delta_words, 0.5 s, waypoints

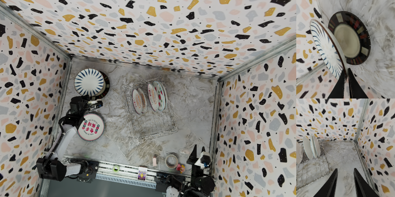R 268 823 -161, 25 38 89, 97 -4 -25, 36. L -413 1006 140, -6 74 67, -10 67 -74, 8. Camera 1119, 0 99 12, 100 0 0

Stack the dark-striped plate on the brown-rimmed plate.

R right 0 tipaway 0 open 1 L right 12 down 67 near 2 ccw 4 tipright 3 close 8
